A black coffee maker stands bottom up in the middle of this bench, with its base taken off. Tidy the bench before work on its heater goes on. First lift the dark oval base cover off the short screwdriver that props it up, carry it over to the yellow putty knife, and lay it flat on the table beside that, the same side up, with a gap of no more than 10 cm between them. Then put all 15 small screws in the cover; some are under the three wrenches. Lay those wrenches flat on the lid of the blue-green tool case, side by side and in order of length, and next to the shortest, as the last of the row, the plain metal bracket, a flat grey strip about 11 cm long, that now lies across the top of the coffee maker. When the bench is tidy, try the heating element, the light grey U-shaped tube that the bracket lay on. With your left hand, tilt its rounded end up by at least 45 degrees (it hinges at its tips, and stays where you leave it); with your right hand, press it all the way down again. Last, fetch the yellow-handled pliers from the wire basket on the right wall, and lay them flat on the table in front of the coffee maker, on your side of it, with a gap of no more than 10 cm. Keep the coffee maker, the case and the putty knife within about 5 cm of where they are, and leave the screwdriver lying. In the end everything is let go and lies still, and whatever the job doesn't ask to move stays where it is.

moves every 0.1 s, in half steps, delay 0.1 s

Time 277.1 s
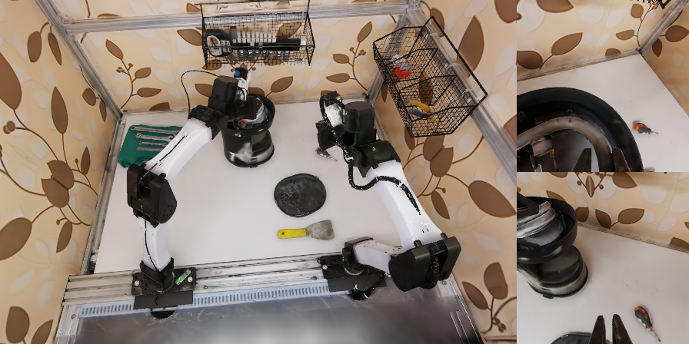C560 R542665393463550578591500542006 L496669420557548567582463457015

L482468502481506444490
L480468504481506444490
L477470506481506444490
L477476506482506448490
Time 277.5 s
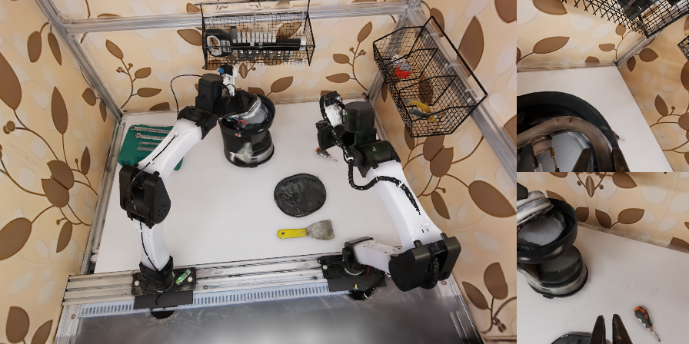C560 R542665393463550578591500542006 L492664422570535562567436462015

L480480504486504453490
L484484503487504461490
L490488501492504473490
L490490503494504477490
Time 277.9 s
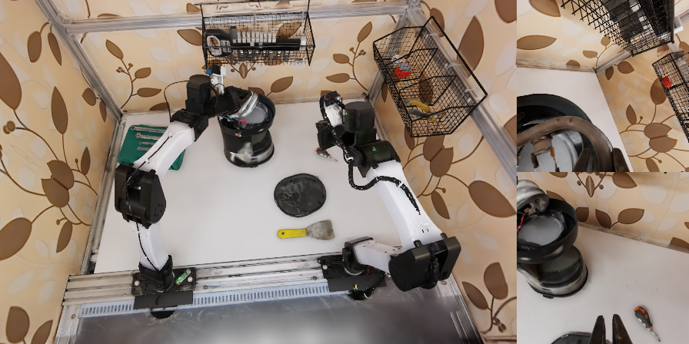C560 R542665393463550578591500542006 L489662423576525561552421468015

L486492503494504475490
L484492505492504473490
L484492503494504473490
L490494501496504482490
